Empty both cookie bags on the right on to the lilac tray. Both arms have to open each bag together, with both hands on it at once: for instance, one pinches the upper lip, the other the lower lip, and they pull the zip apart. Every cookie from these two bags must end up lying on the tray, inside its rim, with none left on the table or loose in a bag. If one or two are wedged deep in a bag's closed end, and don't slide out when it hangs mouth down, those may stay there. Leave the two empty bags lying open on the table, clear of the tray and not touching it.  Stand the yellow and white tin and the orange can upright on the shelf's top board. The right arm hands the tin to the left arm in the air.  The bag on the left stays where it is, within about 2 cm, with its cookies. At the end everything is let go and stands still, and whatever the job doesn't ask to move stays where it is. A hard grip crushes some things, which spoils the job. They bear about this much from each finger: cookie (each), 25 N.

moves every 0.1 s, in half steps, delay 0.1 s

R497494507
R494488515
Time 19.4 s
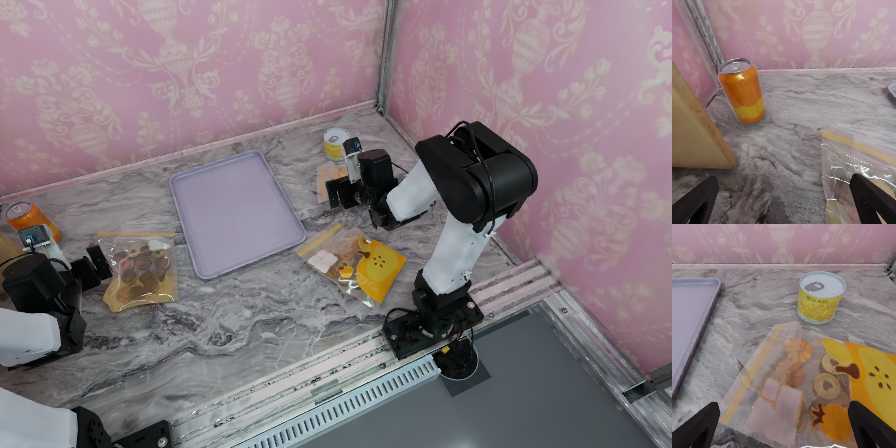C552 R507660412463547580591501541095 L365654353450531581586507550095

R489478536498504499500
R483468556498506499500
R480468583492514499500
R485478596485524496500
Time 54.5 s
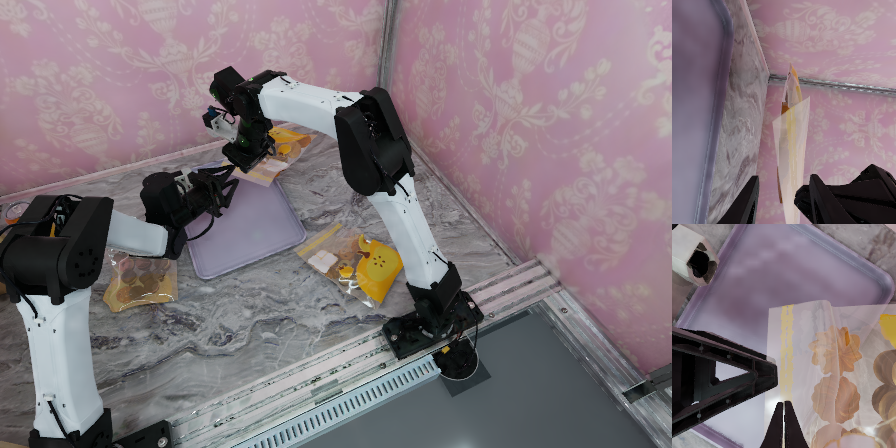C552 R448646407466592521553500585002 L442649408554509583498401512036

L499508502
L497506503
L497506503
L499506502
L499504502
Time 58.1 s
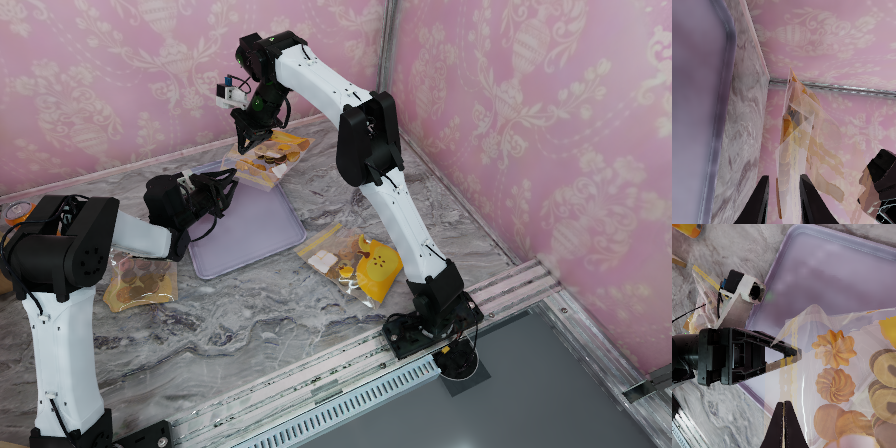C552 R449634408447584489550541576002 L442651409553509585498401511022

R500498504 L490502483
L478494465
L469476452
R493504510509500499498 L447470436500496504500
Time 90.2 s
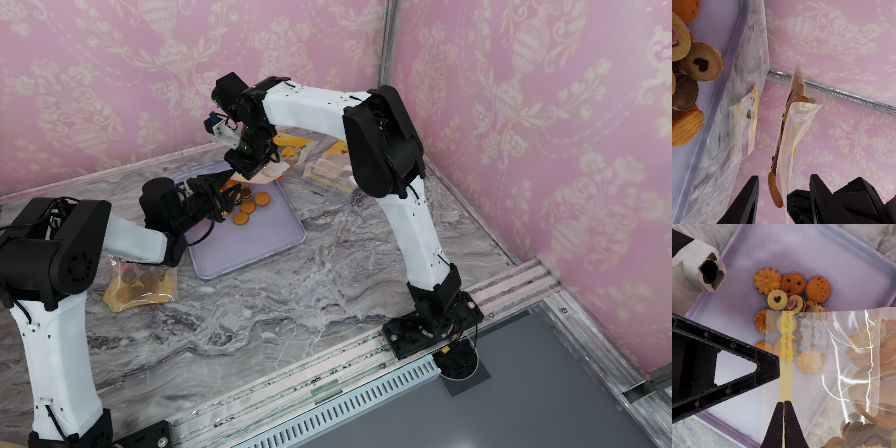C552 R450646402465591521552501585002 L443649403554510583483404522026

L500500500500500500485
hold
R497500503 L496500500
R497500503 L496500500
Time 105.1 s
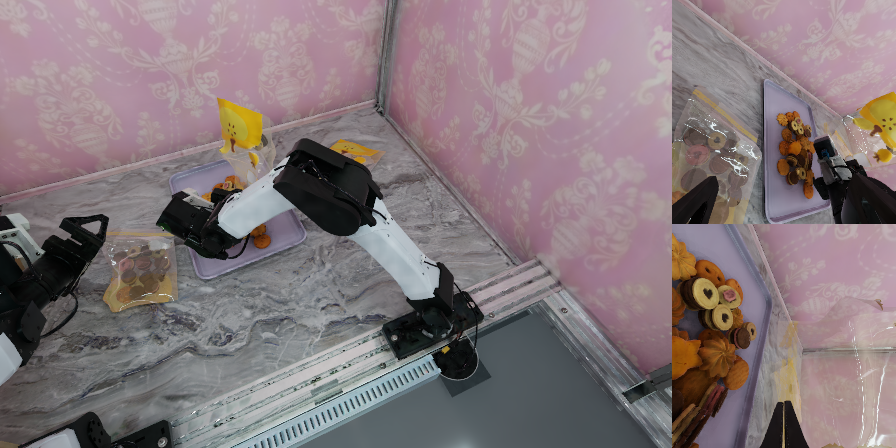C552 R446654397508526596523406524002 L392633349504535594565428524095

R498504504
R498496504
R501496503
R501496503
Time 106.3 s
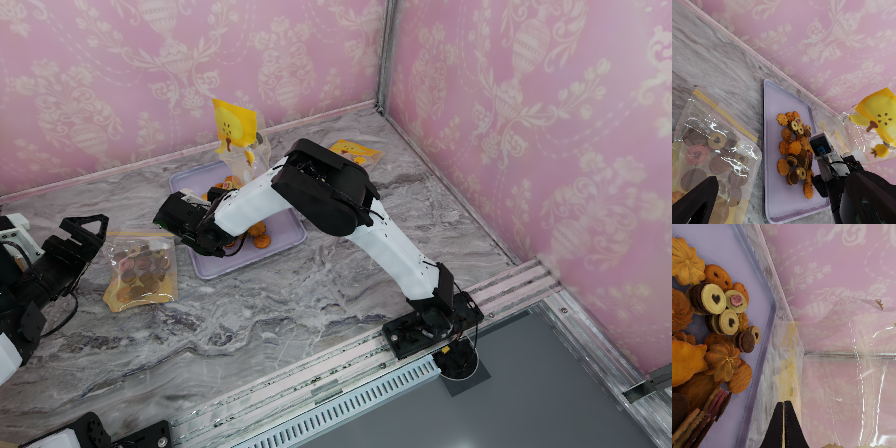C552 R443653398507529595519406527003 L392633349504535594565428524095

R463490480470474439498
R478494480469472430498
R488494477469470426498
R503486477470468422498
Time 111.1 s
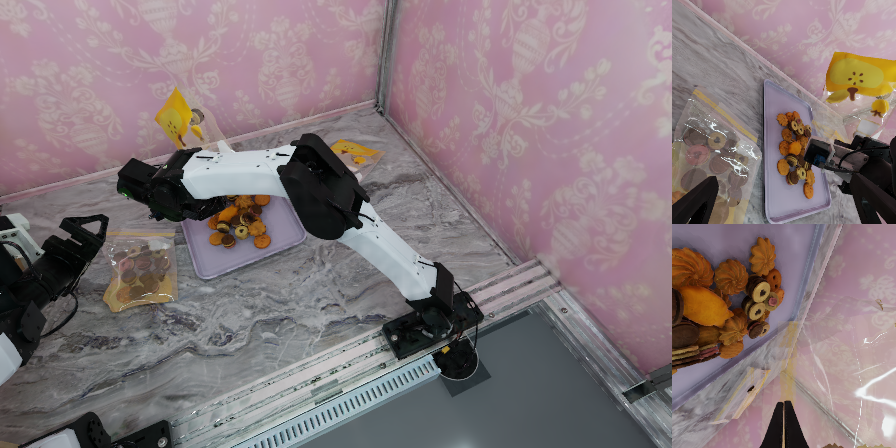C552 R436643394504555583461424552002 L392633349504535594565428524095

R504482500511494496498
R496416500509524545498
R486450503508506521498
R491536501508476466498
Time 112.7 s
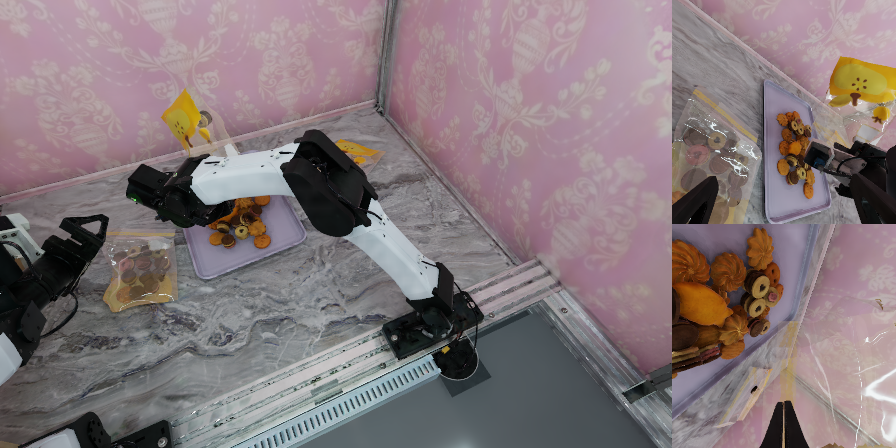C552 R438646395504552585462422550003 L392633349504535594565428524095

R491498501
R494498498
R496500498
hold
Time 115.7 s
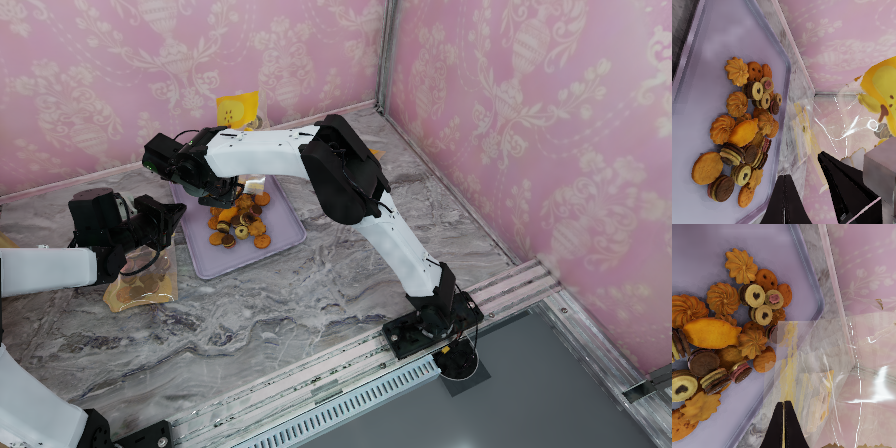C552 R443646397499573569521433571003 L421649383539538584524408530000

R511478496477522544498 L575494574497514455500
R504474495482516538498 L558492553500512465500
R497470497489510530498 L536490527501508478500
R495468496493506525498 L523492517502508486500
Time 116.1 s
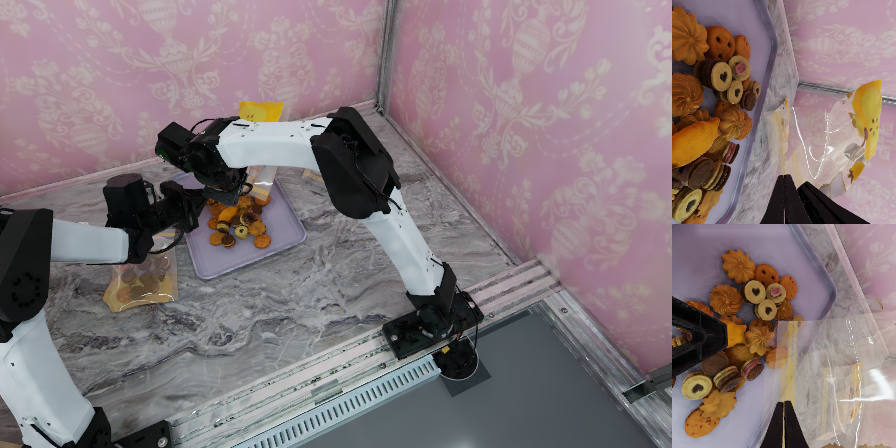C552 R446647397496579561537444574002 L430650395550530582507405531000

R496468498496504520498 L518496508499506491500
R498468499497504518498 L517500507501506494500
R497466501497504516498 L517502507500506496500
R499468502498502514498 L517502507499506497500
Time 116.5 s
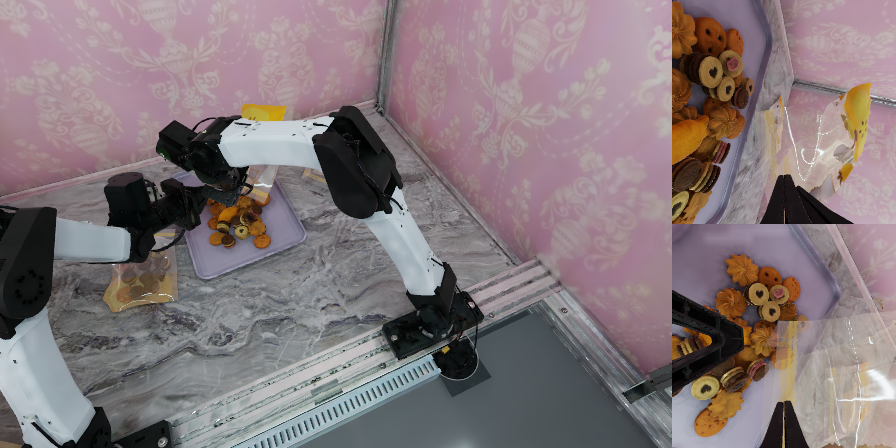C552 R445646396493580560541447575002 L431649395551528581503405530000

R498478504500502511498 L515504504
R499492502 L510502502
R498506499 L504504500
R501510498 L500506500
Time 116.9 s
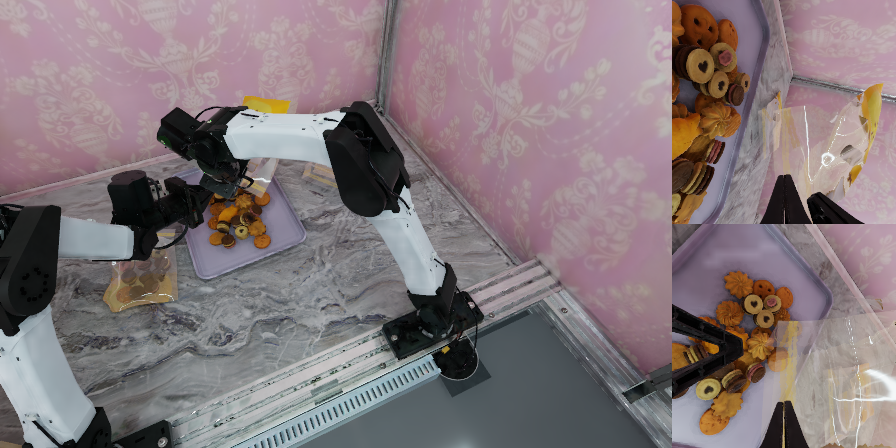C552 R445642397489579560545450574002 L433648396553527580503405530000

R500508500 L500506500
R500506500 L498504499
R500506500
R500506500
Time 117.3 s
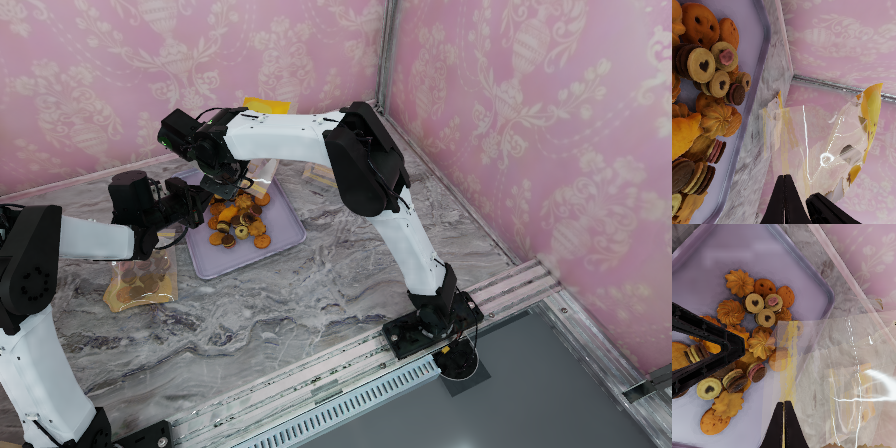C552 R445642396489579560545450574002 L433649396554527580503405530000

R500504500
hold
hold
hold
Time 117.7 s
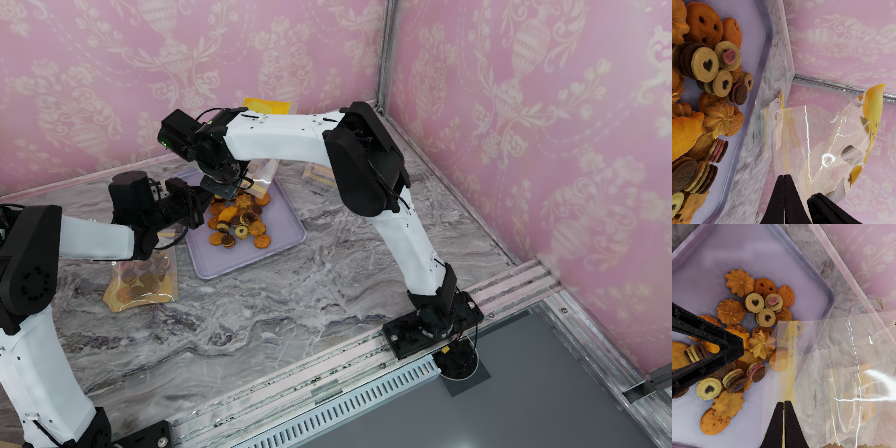C552 R445643396489579560545450574002 L433649396554528580503405531000

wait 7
L505500509
L511504515
L522510535
L532524546500502500500
L526526535
L522526531
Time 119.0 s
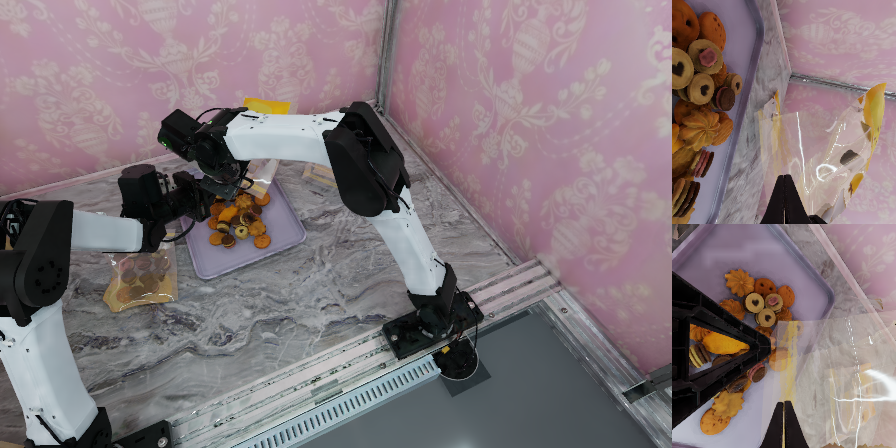C552 R445643396489579560545450574002 L437649402555526579504404529000

L518522529
L518518534
L518520529
L516516524
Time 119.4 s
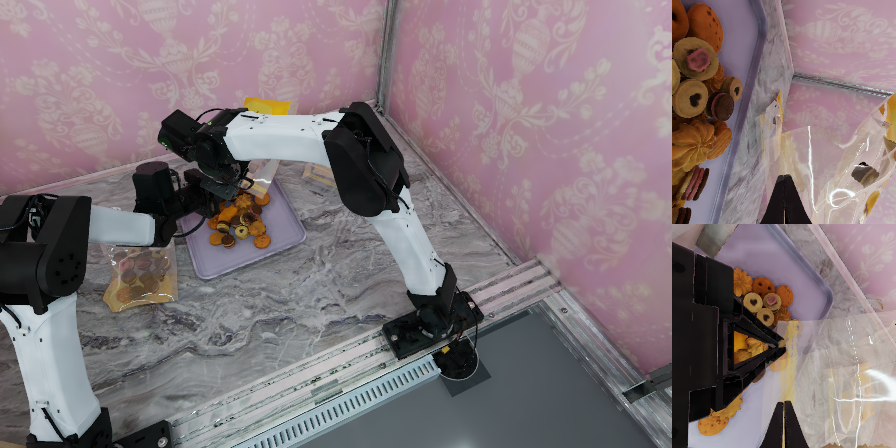C552 R446643397490579560545450574002 L440652406556526579504404529000

L510514522
R497502497 L506510516
R497502497 L506508516
L508508517
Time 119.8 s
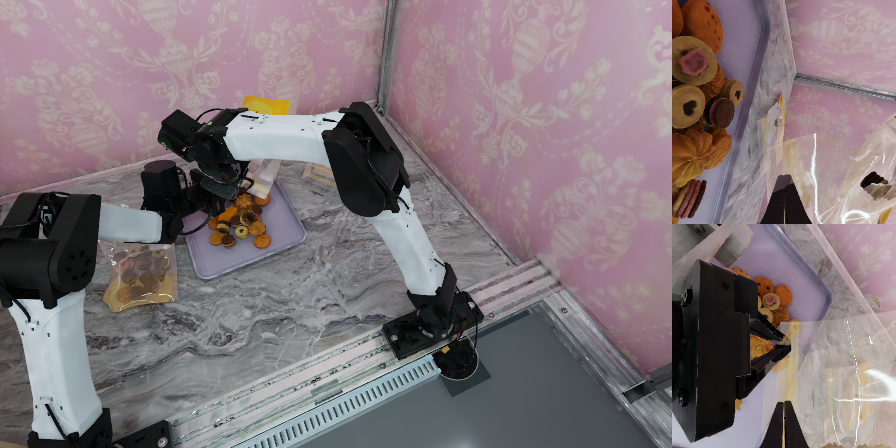C552 R446643397490579561545449573002 L442654409556527579504405530000

L512508518
L510508517
R497500497 L509508515
R495500496 L509504510
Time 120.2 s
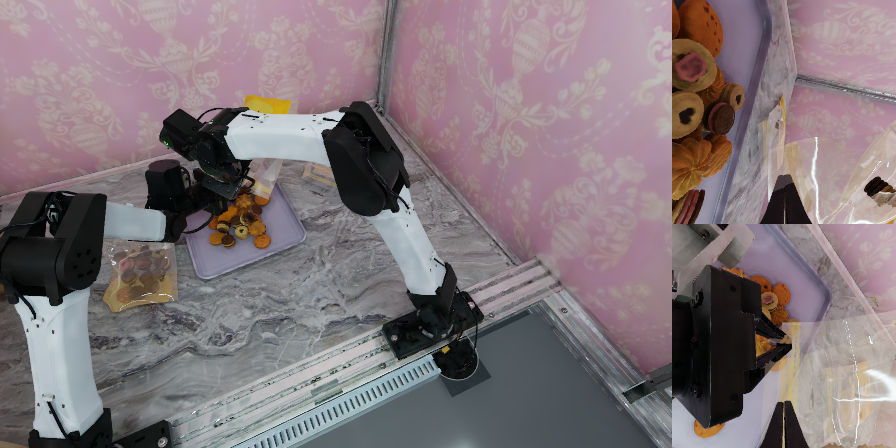C552 R446643398490579561546449573002 L442655411555528579504405531000

R497500497 L508500508
R497500497 L506498507
R497500497 L507498505
R497498497 L507498505
L507498505
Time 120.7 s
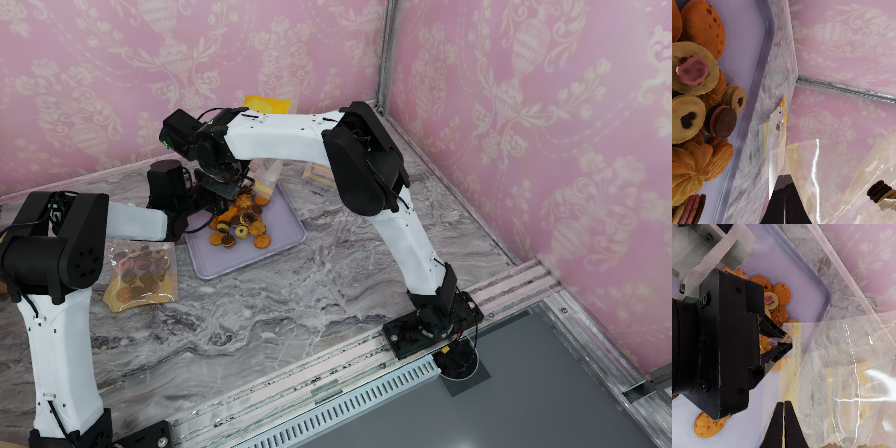C552 R446643398490579561546449573002 L442656411555528579504405531000

L505496504
L503496503
L501494503
L502494501
L502494501
L502496501
L502496501
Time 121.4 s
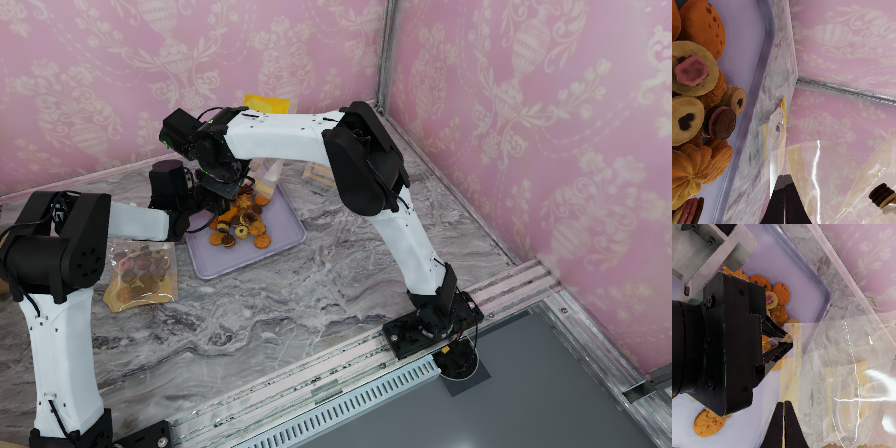C552 R446643398491579561546449573002 L443656412554528579503405531000

R497502497
R497502497
R497502497
R497502497
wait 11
L494494489
L485490478
L466480448
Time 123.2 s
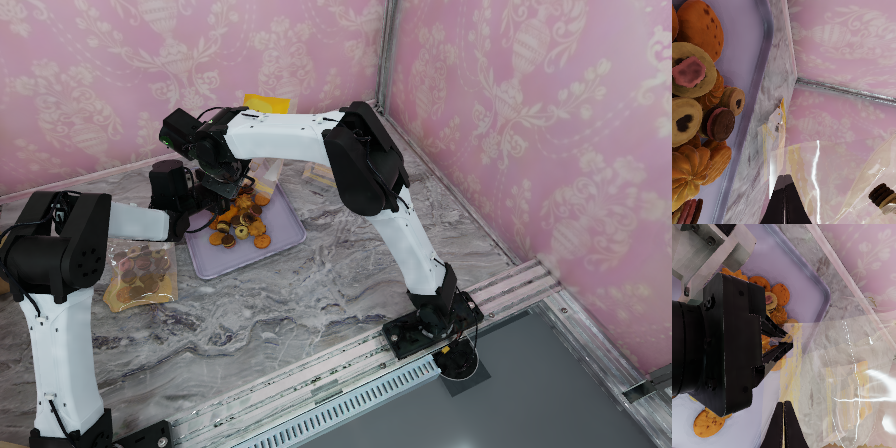C552 R446643398491579561546449573002 L443656412554527580503405530000

L447468421
R505494504497504501498 L430448398
R518488519497510501498 L419432395
R529480528486520507498 L424442413
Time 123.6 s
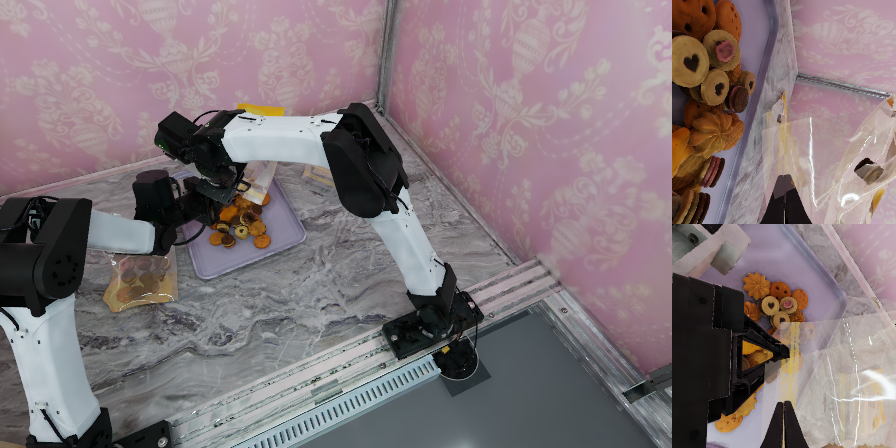C552 R443644393485582555543455578002 L438653401554527579503405530000

R534472528477528514498 L443462430
R538462529463536521498 L470494452493504501500
R546464529455540524498 L483516462487504501500
R550468521446542525498 L487524470487502501500
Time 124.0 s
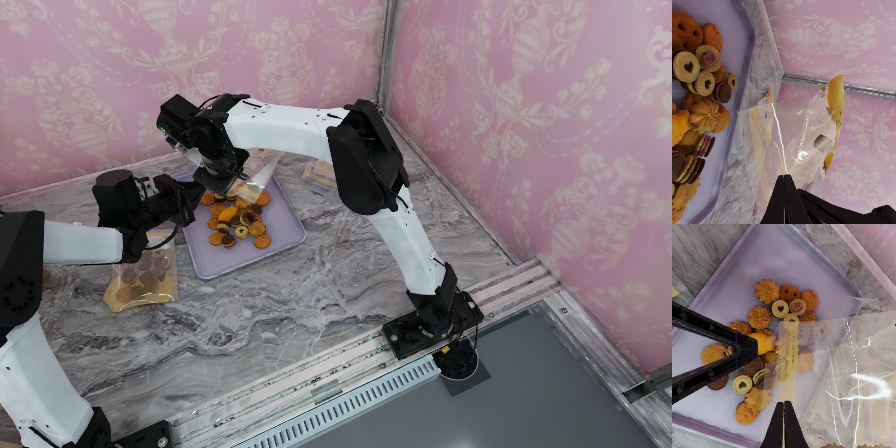C552 R442640393479587544552472581002 L430643394554522581503403525000

R550474511441542525498 L485524474487500501500
R546478504440544522498 L483524473487500501500
R543480501441546520498 L484520476487500501500
R540482498441550516498 L485518480487500499500
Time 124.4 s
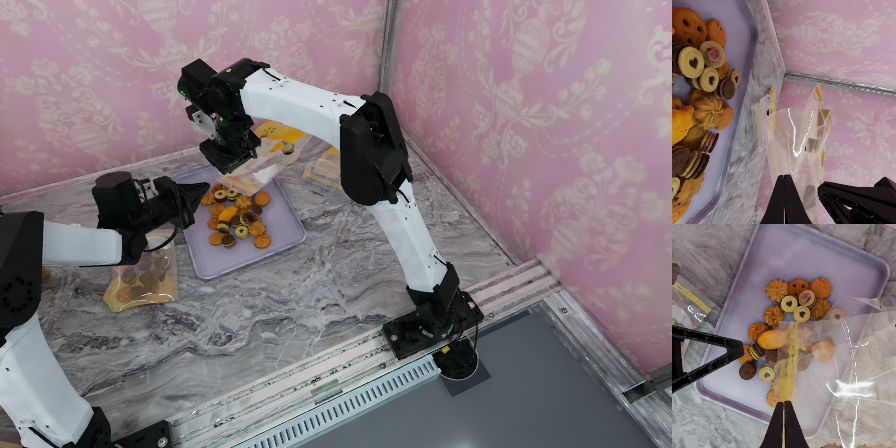C552 R445635395469592523567504574003 L430644392555523580503403526000

R539484495442554514498 L490512487491500501500
R537484494441558510498 L497512492494500499500
R539486495442560508498 L500510496
R536484498442562508498 L501504498
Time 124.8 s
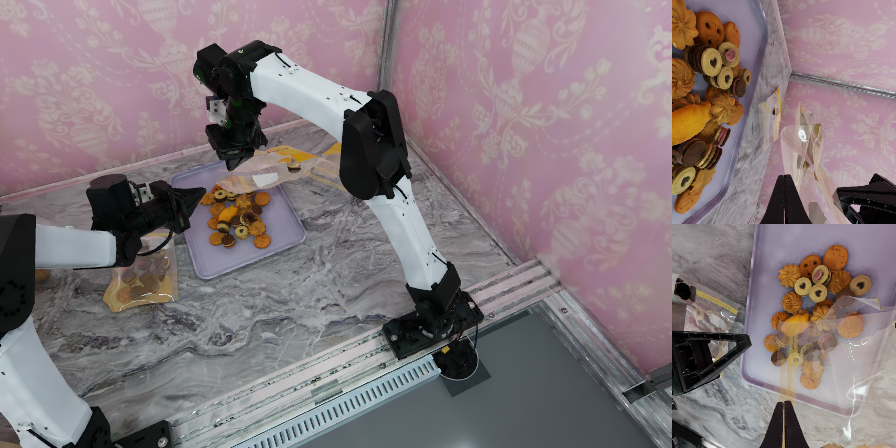C552 R446631392461592503579531553003 L429646390555527579503405530000

R538484499443564506498
R536482502446560505498
R533480503450558505498
R531482504462546503498
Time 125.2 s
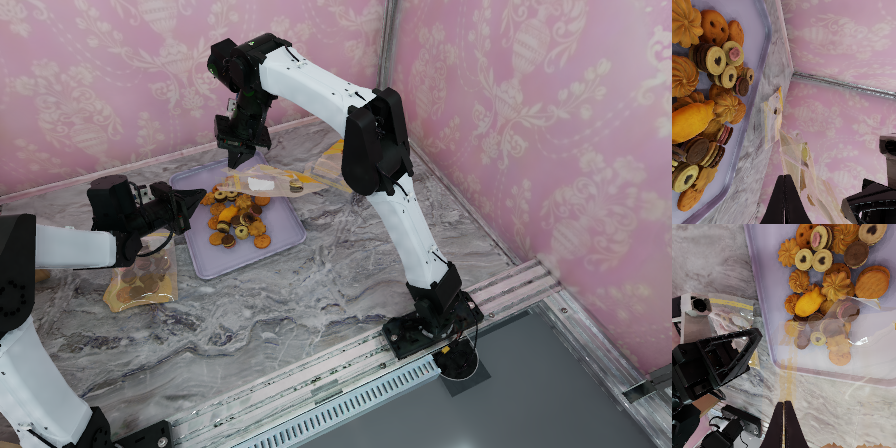C552 R447630390454588489586547522003 L429646390555527579503405531000

R530486506470538498498
R531486509472546494498
R530484515470558489498
R533486519500512496498
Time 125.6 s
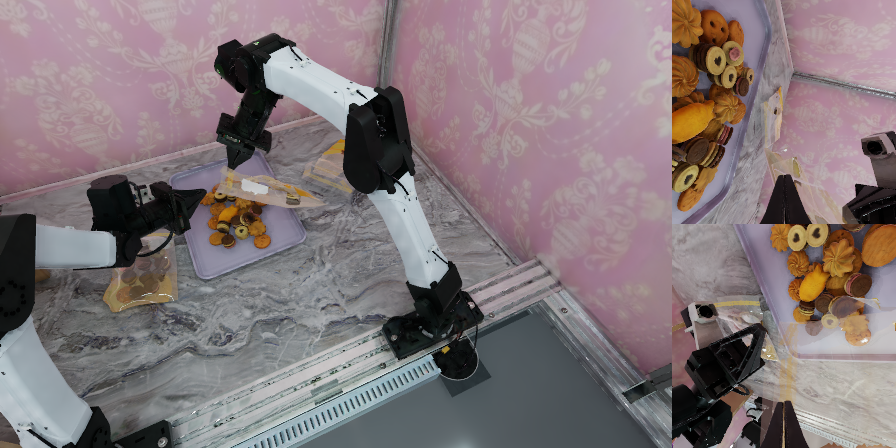C552 R447630388451585481587550498002 L429646390555527579503405531000

R533484520533462505498
R533484520514494497498
R533484520483546488498
R533484520501518494498
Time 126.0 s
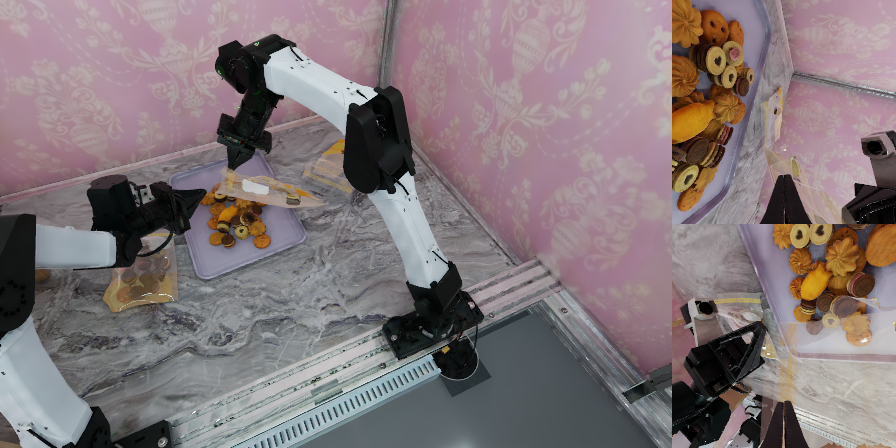C552 R447630388450585480586551501002 L429646390555527579503405531000

R533484520528470501498
R533484520523480501498
R533484520504510495498
R533484520497524492498
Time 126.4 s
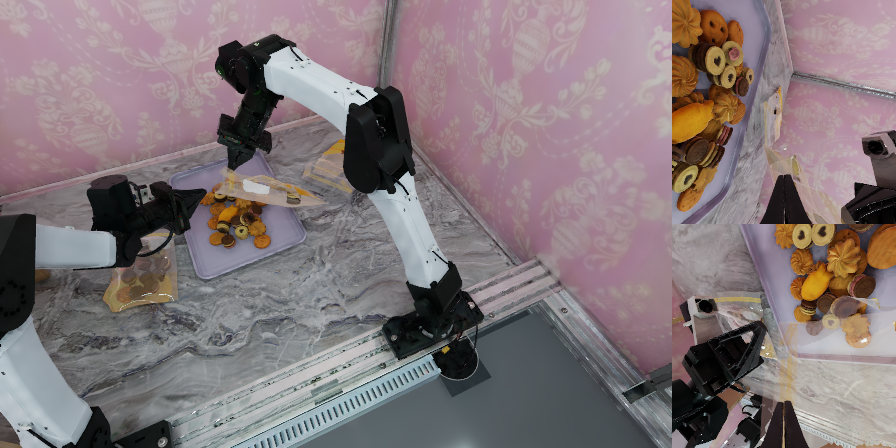C552 R447630388450585480585552506002 L429646390555527579503405530000

R533482520499522493498
R533482520501516494498
R533482520502514494498
R533482520504514495498
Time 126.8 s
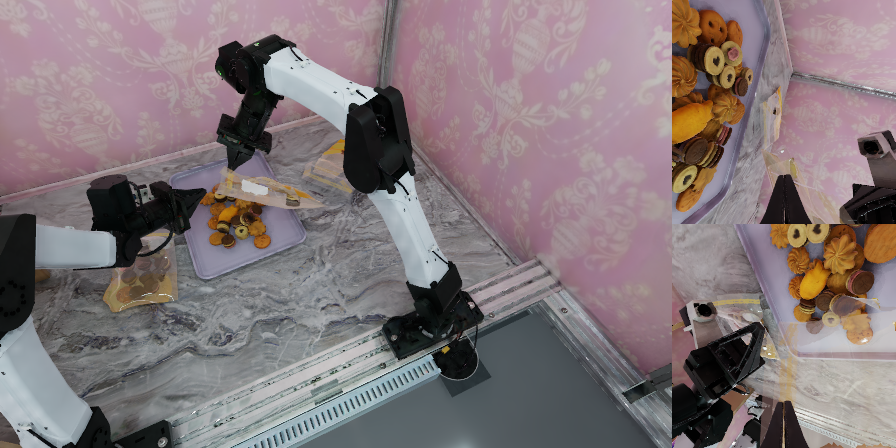C552 R447630388450585480586551501002 L429646390555527579503405530000

R533482520504512495498
R531484520504510495498
R525484513504508495498
R515492504504504495498
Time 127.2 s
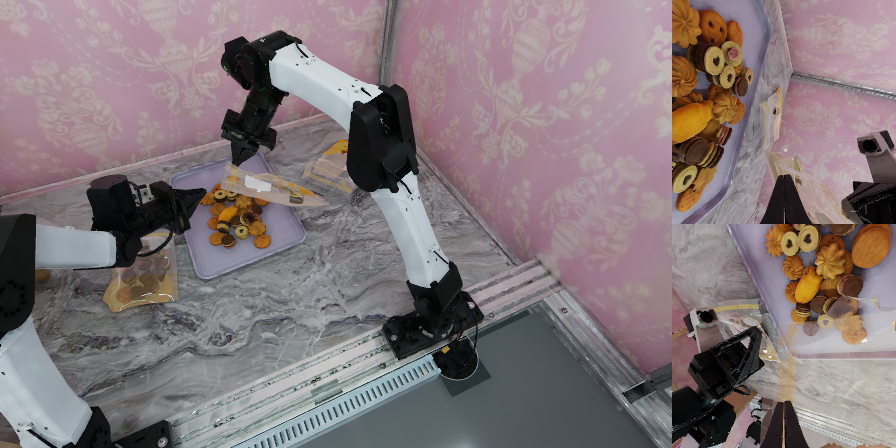C552 R450629391450585483586550497002 L429646390555527579503405530000

R506496501
hold
hold
hold
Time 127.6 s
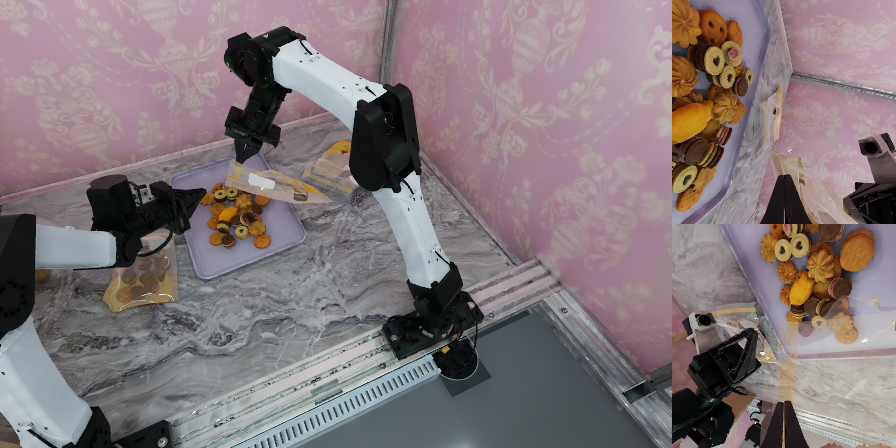C552 R451628391451586485587549497002 L429646390555527579503405530000

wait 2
R497500501496504498498
R497500501493510497498
R497502501485520494498
R497512501476530490498
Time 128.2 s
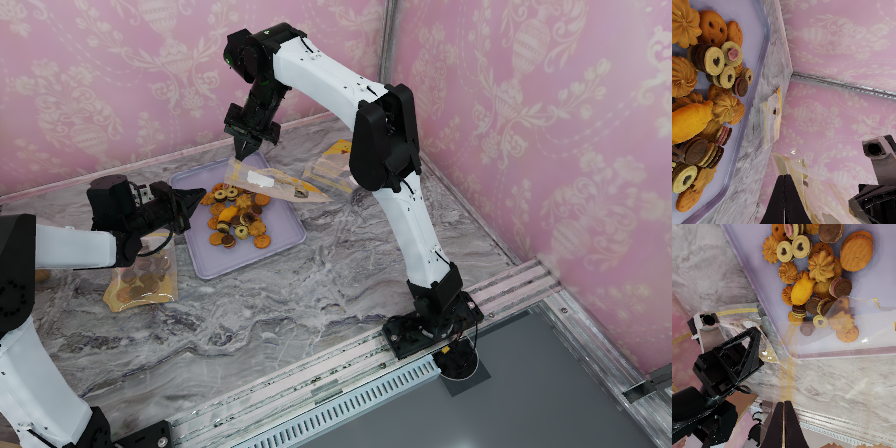C552 R451626391451586486587549494002 L429646390555527579503405530000

R498520499471536487498
R497530501466540483498
R498536499468534484498
R497536501471528486498
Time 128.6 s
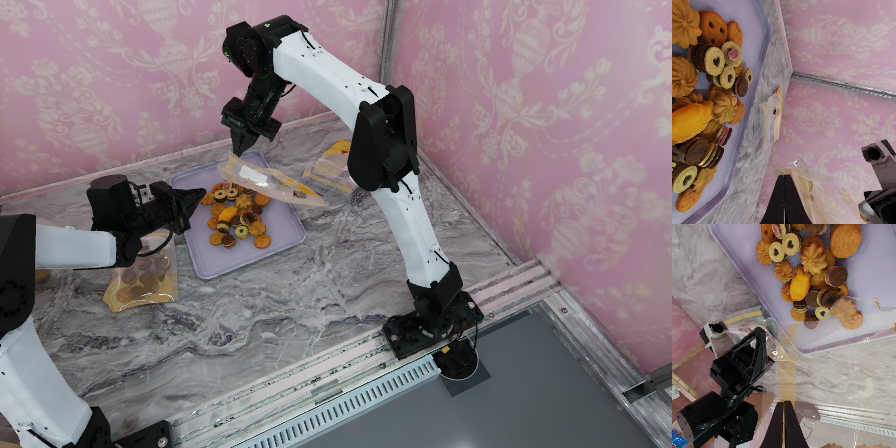C552 R451623391451586486586545476003 L429646390555527579503405530000

R498526488467538486498
R495514481461552483498
R497530501492502494498
R498546525524446506498
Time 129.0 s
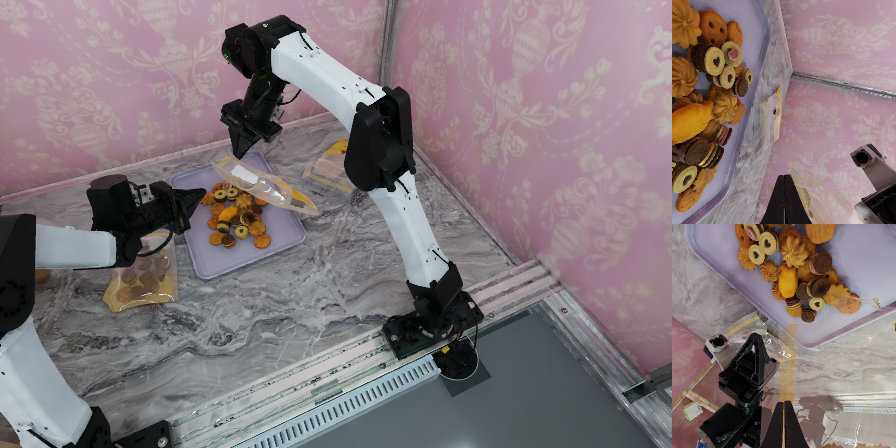C552 R452624391452586484582537456002 L429646390555527579503405530000

R494532508504480500498
R492514483472536488498
R492524499489508495498
R497538523519456506498
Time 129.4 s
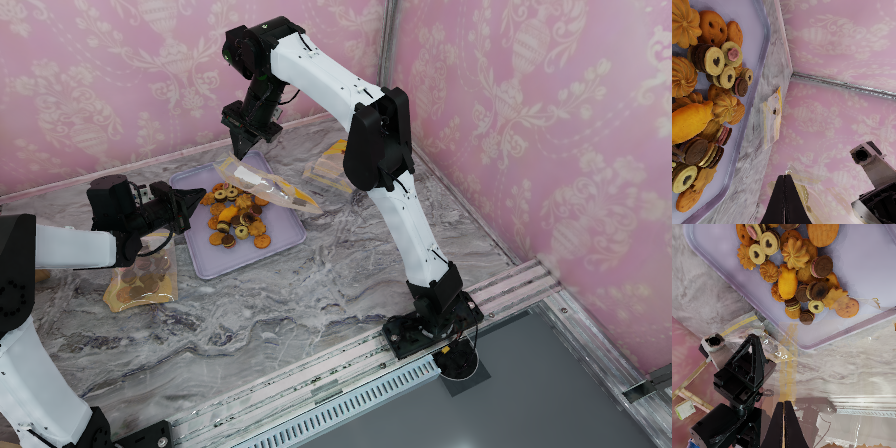C552 R452625391453587483583537459002 L429646390555527579503405530000

R496524505504486502498
R491508481473540491498
R492522499489510495498
R497534523519456506498
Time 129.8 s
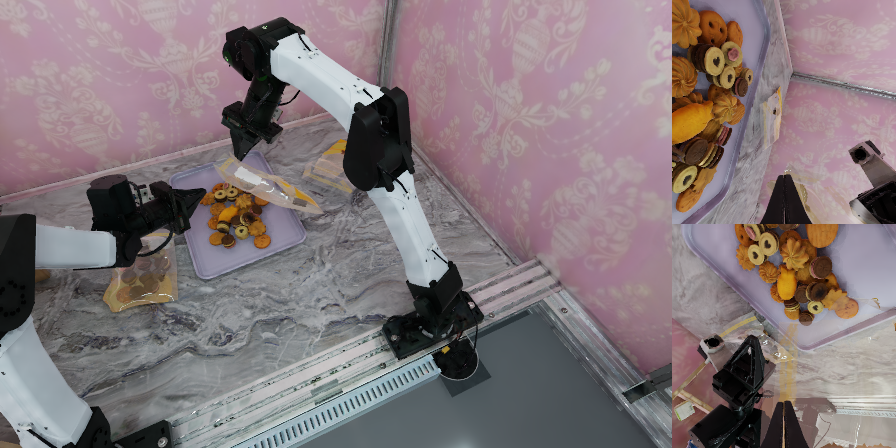C552 R452625391453587483583537459002 L429646390555527579503405530000

R496524514515464504498
R493518497496498498498
R495522491485514494498
R496522494485512494498
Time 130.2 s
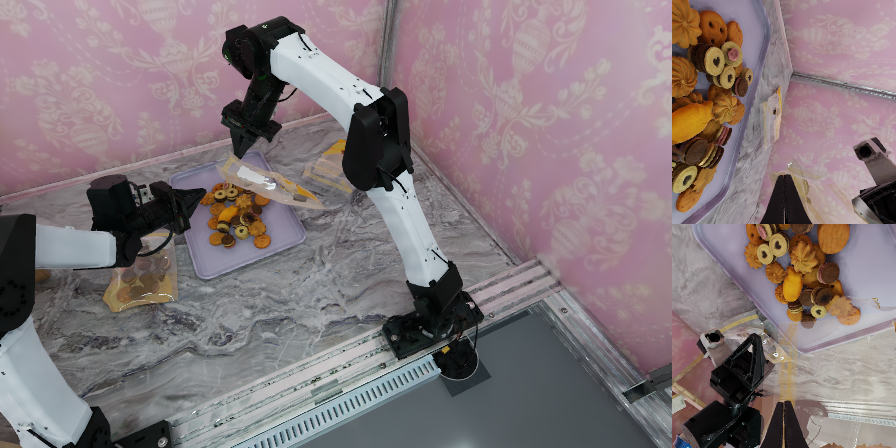C552 R452625392453587484586541468002 L429646390555527579503405530000

R499520497491506496498
R499518497493504497498
R497520497493502497498
R497518497494502498498
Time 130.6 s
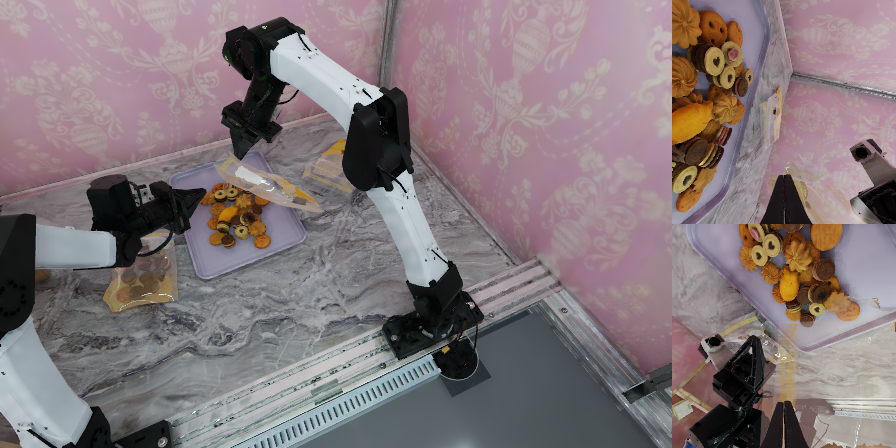C552 R452625392453587483585539464002 L429646390555527579503405530000

R496516498
R496512500
R495504502
R495502502
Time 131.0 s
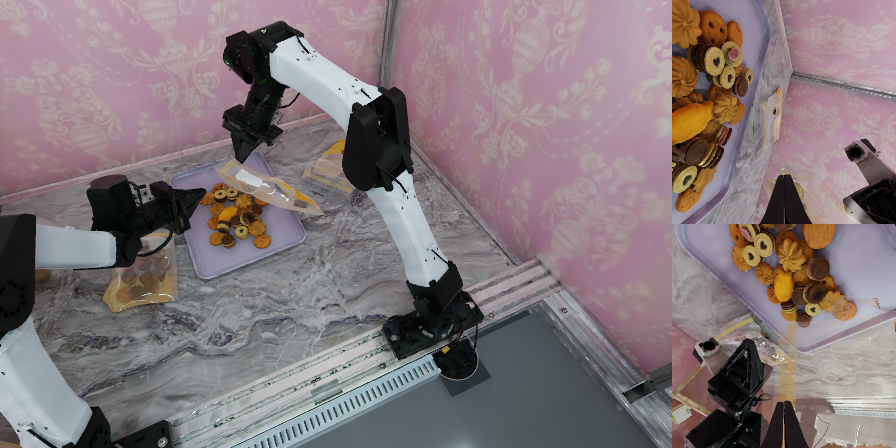C552 R452627391454587482585537462002 L429646390555527579503405530000

R496502500
hold
hold
R500504500
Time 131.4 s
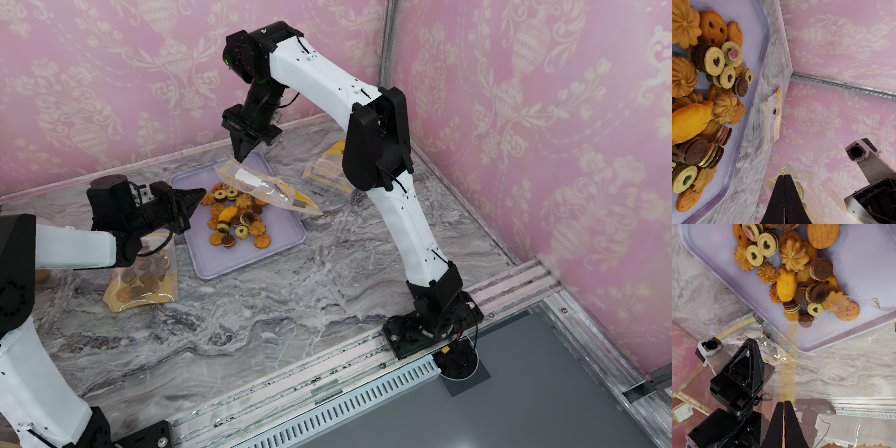C552 R452627392453587482585538462002 L429646390555527579503405530000

R500504500
R500504500
R500504500
hold
R500504500
R500504500
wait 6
R500502500503494499498 L494496493
R499504502507490499498 L489494485
R498510504517478496498 L474484465500498504500
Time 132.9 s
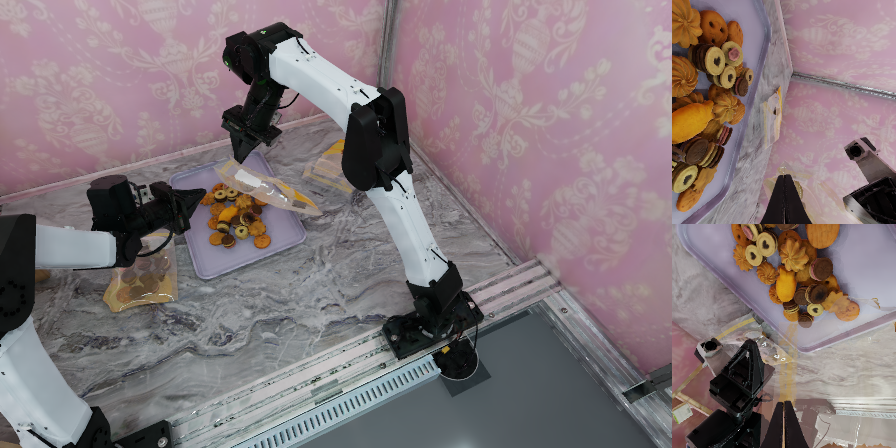C552 R451628392454587482585537463002 L429646390555527579503405531000

R499510508527466494498 L459474450502498510500
R498514510538454492498 L442466432506494522540
R497518512545446491498 L435468422508492532540
R500522511550440489498 L430480414507490544540
